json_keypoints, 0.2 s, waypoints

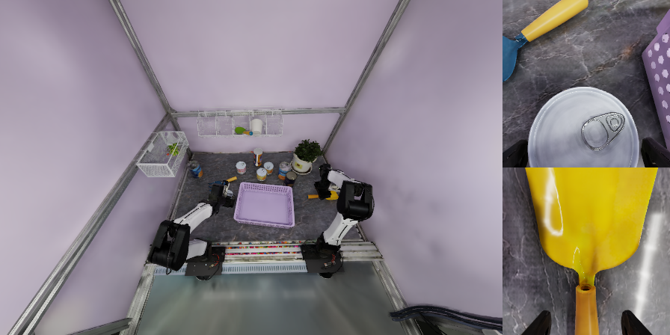R 322 -401 31, 0 -16 -99, -100 -1 1, 59. L 305 218 54, 58 -18 -79, -28 -96 1, 89. Camera -121 59 877, 63 -1 -77, -2 -100 -1
{"right": {"points": [322.3, -381.4, 149.6, 361.3, -400.4, 31.0, 282.6, -401.5, 31.4]}, "left": {"points": [235.2, 238.9, 149.6, 289.7, 165.6, 54.6, 320.2, 270.1, 53.8]}}

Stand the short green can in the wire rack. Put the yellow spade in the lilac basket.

{"right": {"points": [321.3, -381.8, 141.3, 360.8, -402.3, 23.2, 282.8, -403.3, 23.1]}, "left": {"points": [240.5, 238.2, 151.5, 297.9, 164.6, 58.6, 327.7, 269.2, 57.7]}}
